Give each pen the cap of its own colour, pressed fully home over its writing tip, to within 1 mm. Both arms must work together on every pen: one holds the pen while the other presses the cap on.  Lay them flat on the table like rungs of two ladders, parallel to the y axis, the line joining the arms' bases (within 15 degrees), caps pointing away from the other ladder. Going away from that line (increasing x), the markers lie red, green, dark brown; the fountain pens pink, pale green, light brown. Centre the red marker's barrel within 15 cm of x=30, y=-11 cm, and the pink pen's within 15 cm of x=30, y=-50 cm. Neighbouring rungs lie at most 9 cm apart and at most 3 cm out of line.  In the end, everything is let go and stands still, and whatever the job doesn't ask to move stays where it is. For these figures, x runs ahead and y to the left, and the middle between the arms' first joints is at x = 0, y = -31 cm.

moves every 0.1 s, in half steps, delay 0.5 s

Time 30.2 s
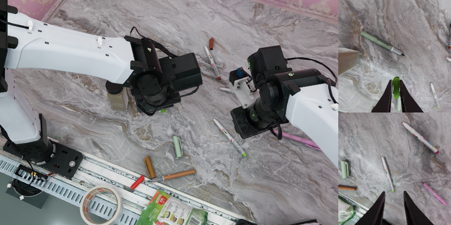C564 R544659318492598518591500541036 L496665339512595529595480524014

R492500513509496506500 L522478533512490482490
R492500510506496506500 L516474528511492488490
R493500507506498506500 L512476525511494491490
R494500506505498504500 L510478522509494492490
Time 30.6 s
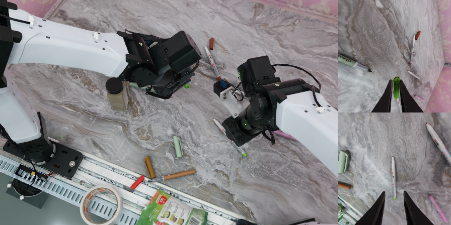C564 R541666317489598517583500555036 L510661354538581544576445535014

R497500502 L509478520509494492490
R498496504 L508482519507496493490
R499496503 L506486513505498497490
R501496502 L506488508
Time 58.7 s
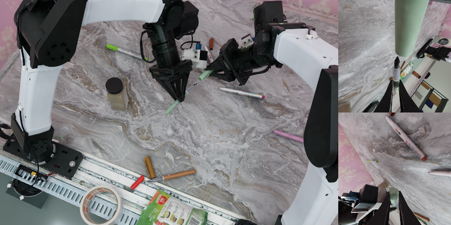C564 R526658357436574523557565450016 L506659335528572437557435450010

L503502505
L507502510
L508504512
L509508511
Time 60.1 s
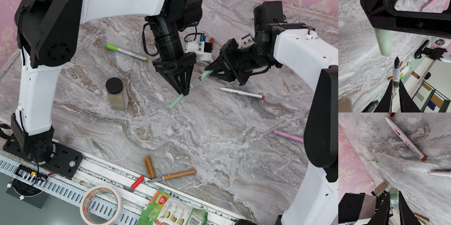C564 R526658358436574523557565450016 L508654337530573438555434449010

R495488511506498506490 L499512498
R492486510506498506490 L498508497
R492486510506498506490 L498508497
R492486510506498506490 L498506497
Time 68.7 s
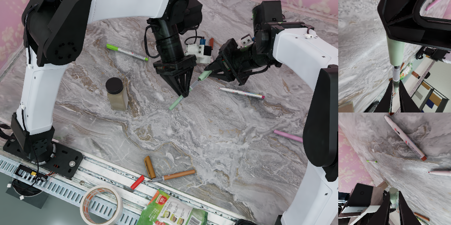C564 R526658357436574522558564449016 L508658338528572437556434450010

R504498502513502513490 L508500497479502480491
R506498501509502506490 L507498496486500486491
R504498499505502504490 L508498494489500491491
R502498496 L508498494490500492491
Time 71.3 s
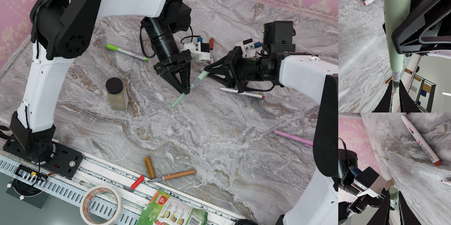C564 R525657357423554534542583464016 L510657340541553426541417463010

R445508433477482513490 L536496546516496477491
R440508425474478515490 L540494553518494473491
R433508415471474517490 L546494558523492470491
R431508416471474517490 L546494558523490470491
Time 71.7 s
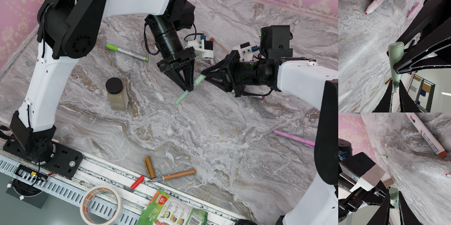C564 R523657354423554534542583463016 L512657341541553425541417464010

R433508418471474517490 L545494556522490468491
R450508440479480512490 L532498541516492477491
R462508458484484508490 L522502529512494485491
R469508468487486506490 L517502522509494489491
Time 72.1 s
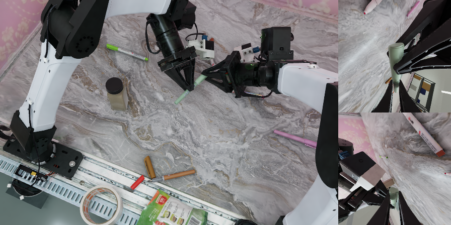C564 R523657354423554536541583463016 L512657342539552425541416463010

R476508478489490502490 L509504513507496493491
R484506487493492500490 L503506508505496497491
R489506495494494499490 L499506503504496499491
R493504500496496498490 L497506499503496501491
R496502505499498498490 L493504497502498503491
R499500513501498497490 L489504495502498506491
R499498513 L488502496502498506491
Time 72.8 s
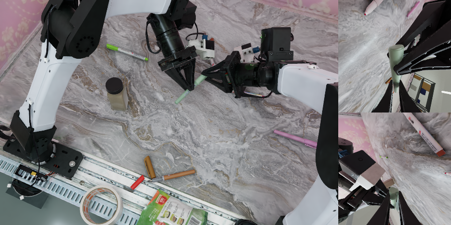C564 R523657354424554536541583463016 L512657342540553425541416463010

R502498518503500498490 L485504496501498509491
R506498523505502497490 L481504493501500512491
R509496528507502496490 L479504490501500512491
R506496527507502496490 L479504490499500513491
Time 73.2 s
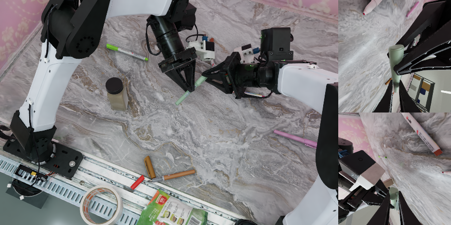C564 R523658354424555535542582462016 L513657341540551424540416464010

R505496525507502496490 L477504491500500514491
R503496527509502496490 L478504493502500513491
R503496527509502496490 L478504493502500513491
R503496527509502496490 L478504493502500513491
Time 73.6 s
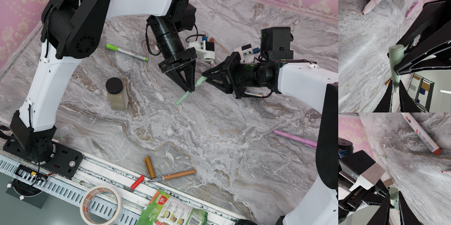C564 R523658353424555535542582462016 L513657341541551424540415465010

R503498527508502497490 L478504493502500513491
R505498525508502497490 L478504493502500513491
R507496524508502497490 L483504492501500512491
R512496521507504496490 L486504490499502510491
R512496518507504496490 L489504491498502508491
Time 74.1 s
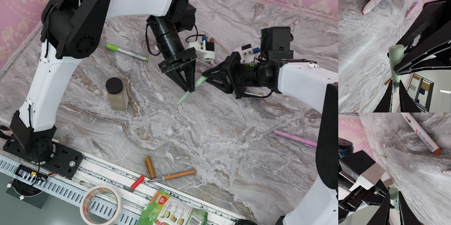C564 R523658353424556534543582462016 L513657341541551424540415465010

R514496517507504496490 L489504491497502507491
R514496517507504496490 L489504488496502508491
R502498506504502499490 L496502498498500504491
R491500494499498503490 L503502505500500500491
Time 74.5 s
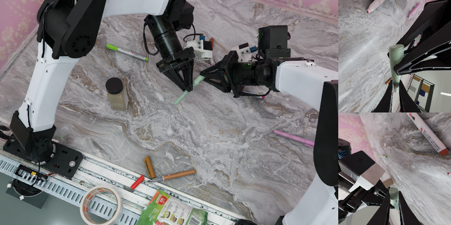C564 R522658354423555533543582463016 L512657342541553426542417464010

R493500497501498502490 L501502504499500503516
R498502501 L498502501499500503516
L497498502499500503524
R499514484491500501490 L503496508499500496512
R496528469484498501490 L491480523502500492506
R496528469484498501490 L477464537502500492500
R518532459476506500490 L461466521521526481500
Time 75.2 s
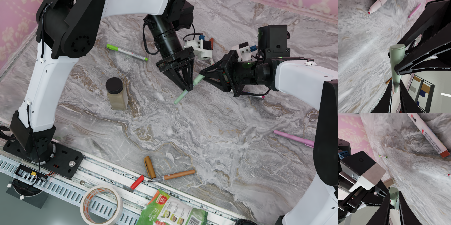C564 R522657355424555534543582463016 L511657342541553426543417464012

R538540445466512496490 L456474506540552466500
R580548425449530493490 L461484474555572456500
R607548409437546489490 L468486456560584450500
R630540396429558488490 L475490445560588445500
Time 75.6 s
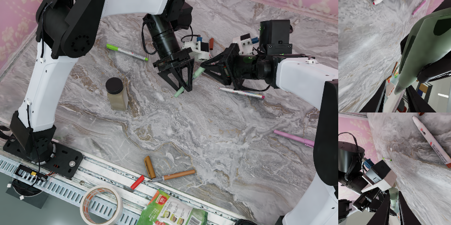C564 R522654359424552539543585470016 L509657341538554425548419466035

R638538393425564488490 L483500449559588444500
R638546386420566489490 L486508454557588442505
R635554378415568492490 L493512457555588442505
R630554374413570496490 L499510455554588440500
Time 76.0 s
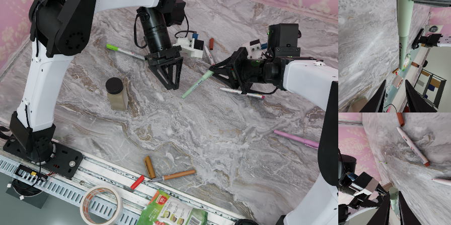C564 R531658357430558541542581458016 L500655341526562426534423447035

R628544378414570498490 L503510455552588441500
R627534384417570498490 L508512454549588440500
R622538384416568501490 L512512453548588439500
R616552386417568505490 L517514450545588441500
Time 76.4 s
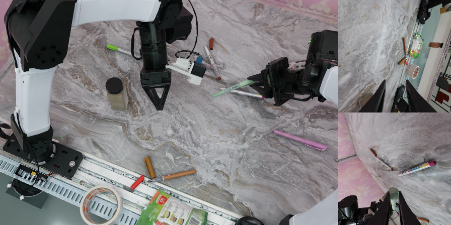C564 R556659349451574546527564428016 L493655328507576435492436424039

R611556389417566510490 L522512447545588441500
R567562409434550513490 L530518444539580443500
R527566429450532515490 L532524440532574447500
R480564439463516517490 L534536460518548462500
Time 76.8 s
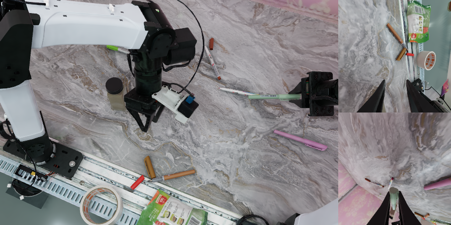C564 R583662339472588538498539408016 L487657316497588453447458426040

R464554450471508517490 L535542481507526474500
R461542456477504516490 L542528498500510478500
R458538456477502516490 L543512500498508479500
R457534454478502517490 L547500498497508481500
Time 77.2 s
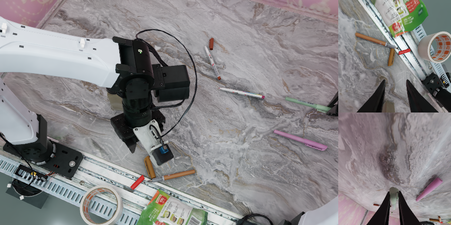C564 R606668331484596523467516407016 L482660304497596472414483452040

R456532452476502518490 L542498498496506483500
R455528451476502518490 L538498496497506485500
R455528451476502518490 L537498497496506486500
R453526452476500518490 L534496497496506486500
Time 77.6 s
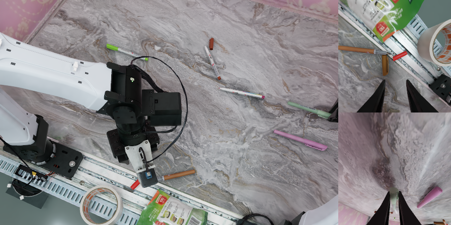C564 R608673330484597519463512408016 L480666300499598478407490464040

R460522455478500517490 L527494497495504489500
R467514465483500514490 L521492495496502491500
R477504477488500508490 L514492496496500493500
R484500487493500504490 L508494497
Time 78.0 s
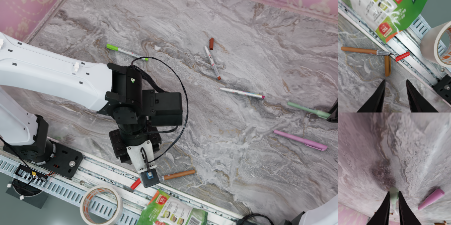C564 R608674330484597519463512408016 L482667300501598478407493465040

R491498494 L503496498
R499498498
R502496499
R503496501 L496500501
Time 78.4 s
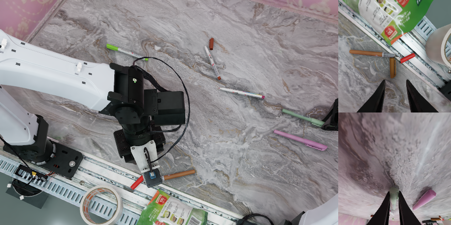C564 R605677326479597512462504408016 L485667300504597478406497467040

R504496502 L496500501
R504496502
R502496503 L496500501
R502496503
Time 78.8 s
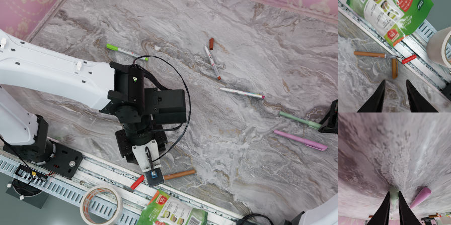C564 R603677324477597509462499408016 L486666300506597476406498467040

R502496503
R502496503
R502498503
R502496503
R502498503
R502498503
R502498503
R502498503
R502498503 L503518501
R502498503 L507536503502498499500
R502498503 L505558504
L504574502
R501498502502500499514 L506566501
R501498502502500499510 L511550502
R500496500500500500520 L514528503501498494500
R500496500500500500510 L509518503
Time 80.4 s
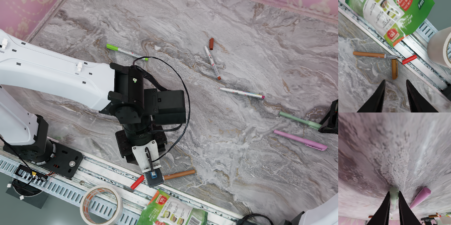C564 R603677324477597509462499408016 L486668300506597476406498467040

R500476500500500500506 L504514502
R500456500 L500514500
R484436491504476499500 L498514501501498502495
R466428482508454497500 L497514499502498503495
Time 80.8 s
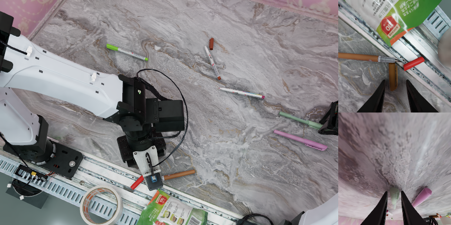C564 R603677324477597509462500408028 L485676300505597476406497467040

R436444473511424495500 L496512501502498503482
R416462468514404493500 L497508499501500502485
R403486459514392493500 L496506501501500502472
R401496456513390494500 L494506502502500503479
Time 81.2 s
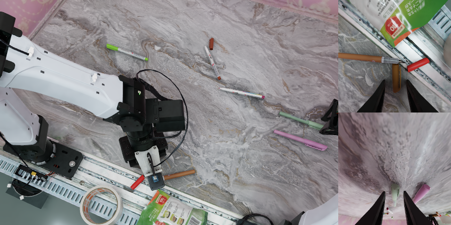C564 R603674325478597510462501407036 L487677300508597476406499467039

R407498459514390493500 L494506502502500503485
R409496462517390493500 L494508502502500503485
R409496462517390493500 L494492502502500503485
R411498464520390494500 L494478502
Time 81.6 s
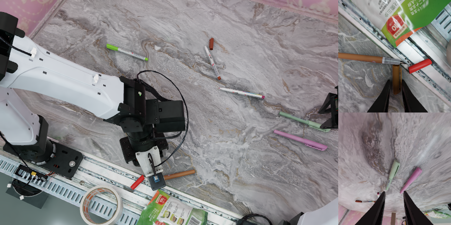C564 R595664323479597512495511401036 L487678300508597476406500466019

R411500464518390495500 L494452502
R411500464518390495500 L495426503
R411500468519390497500 L519402528499508481490
R412502465519392497500 L538390554494514463490
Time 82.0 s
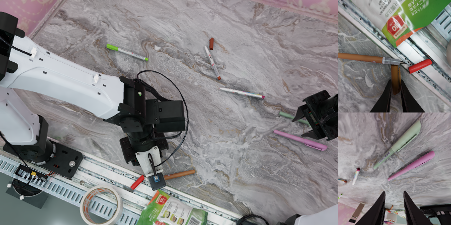C564 R579662318478597508547518414036 L487678300508597476406500465016

R413502467519392499500 L558404604499516441490
R413504467519394499500 L572418632503518426490
R412504470521394498500 L580430651515520418490
R412504470521394498500 L584434658526520413490
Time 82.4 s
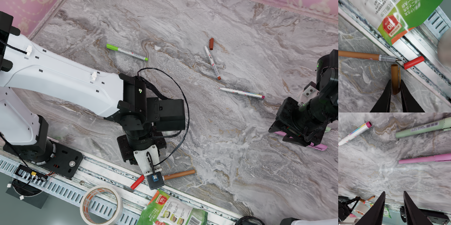C564 R564660313478597506586522454036 L485674300505597477406497465016

R412504473522394500500 L579442649536520421490
R413504471520394501500 L573446644542516426490
R413506471521394503500 L557460606535514445490
R412506473521394503500 L540472577528510462490
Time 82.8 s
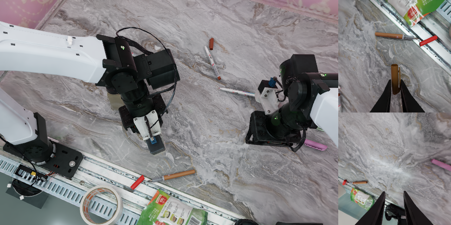C564 R549659308478597504597522508036 L491663319527594477409518463016

R410508474522392504500 L531472539517510474490
R408508475522392504500 L524472518511508481490
R406508479522394504500 L519474507507508486490
R404508483523394506500 L517474503505506487490
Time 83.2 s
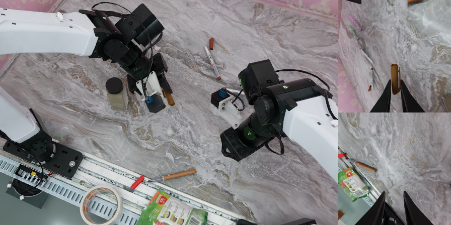C564 R533658303477597501578518560036 L499659344556582490420550468016

R404514490523402509500 L514476503504506488490
R407520490523410509500 L514476503504506488490
R441540494512442504500 L511478502503506491490
R469556497504470502500 L508482502503504493490
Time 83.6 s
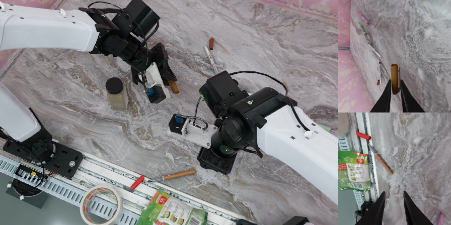C564 R519658297476597498534510593036 L502659351562578495424559474016

R489548502500488500500 L507484503
R497538499497494499500 L505486504
R497522499 L503486505
R497518499 L503488505
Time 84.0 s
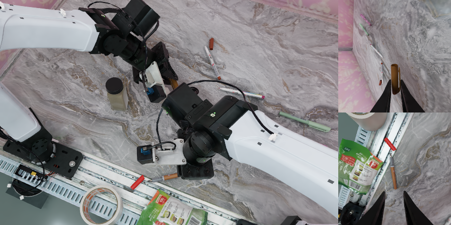C564 R505660293475597496487500599036 L503658351564576495425562476016

R501518497494496499500 L503488505
R502518496494496499500 L502492503
R501518494494496499500
R500512493
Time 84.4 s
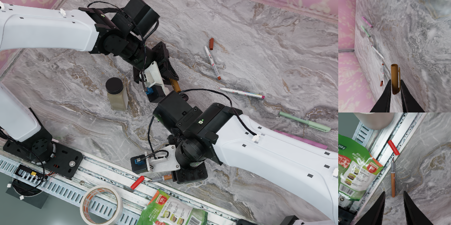C564 R503664293475597497479498598036 L503658350565575493425562477016

R498504497
hold
hold
hold
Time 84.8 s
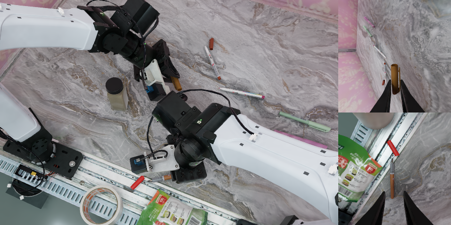C564 R502665293475597496478498597036 L504656351566575494426564477016

hold
hold
hold
R495516496497504499500
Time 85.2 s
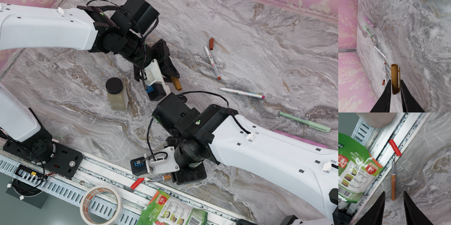C564 R502667292475597495476499597036 L504656351566575494426564477016

R491530494494508499500
R491548494496506498500
R494556494497506499500
R493548497
R491536501
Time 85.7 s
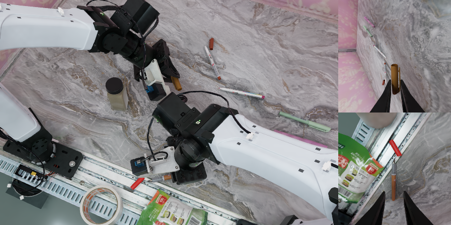C564 R502667292475597494476500597036 L504656351566575494426564477016

R488518503
R489506502
R494504499
R497504495
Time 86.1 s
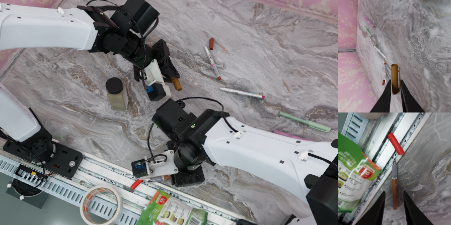C564 R503674292477597492479503598036 L503656351566575494426564477016

R498504494499502498494
R500504493499502498494
R500504493499500498484
R503504493499500498487
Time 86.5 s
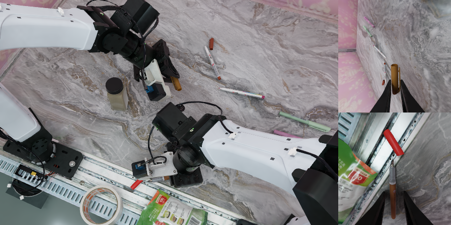C564 R502677293475597493479501598036 L503656351566575494426564477016

R503504493499500498476
R504502495499500498482
R505504497499500498491
R505504497499498498491
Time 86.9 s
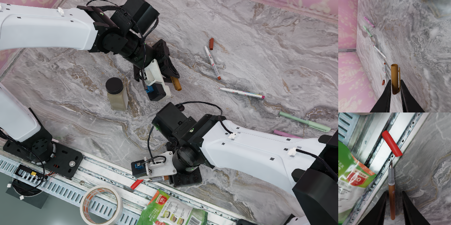C564 R501677293474596494480501598028 L503656351566575494426564477016

R505488497499498498491
R505474497
R505450497
R503424498
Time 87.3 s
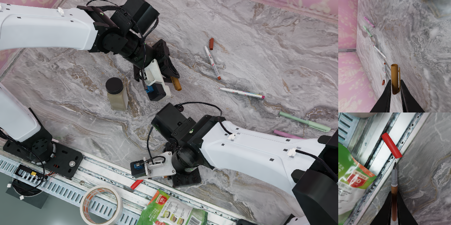C564 R501677293474596494481500598010 L503656351566575494426564477016

R503404505493522507491
R509398506483546514491
R521418517470574520491
R528434532462592523491
R528446546460600527491
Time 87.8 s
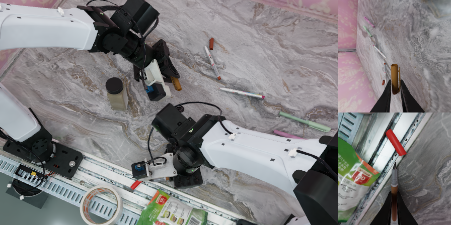C564 R502677291476597492481503598010 L503656351566575494426564477016

R525450548460600530491
R525454551457600533491
R526456550457598536491
R527458554458596538491 L508504509
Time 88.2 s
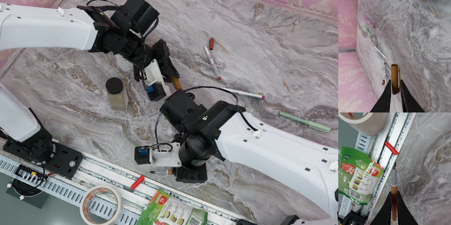C564 R504665292470595489503512599010 L503656351566575494426564477016

R524458561459596540491 L516506516502498499490
R522462569464590539491 L531510506
R524468575468584538491 L542514494
R510478575482552527491 L539512476502500499490
